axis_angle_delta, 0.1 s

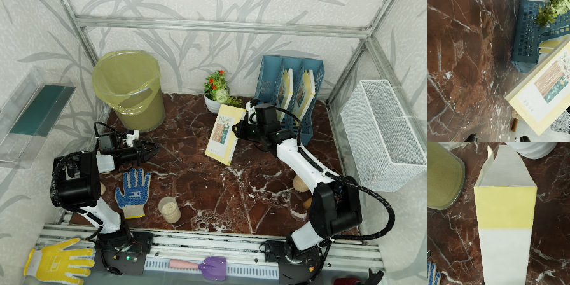R 396 -82 198, 55 56 -62, 20 -80 -56, 17. L 347 239 97, 50 -81 -31, 15 -27 95, 28. Camera -143 -29 938, 54 3 -84, 6 -100 0

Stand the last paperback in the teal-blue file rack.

right position: -0.3 -2.8 6.3; rotation: -0.17 -0.94 -0.31 15.5; gripper: 0.0
left position: -0.4 0.1 1.0; rotation: -0.67 -0.61 -0.42 1.4; gripper: 2.8
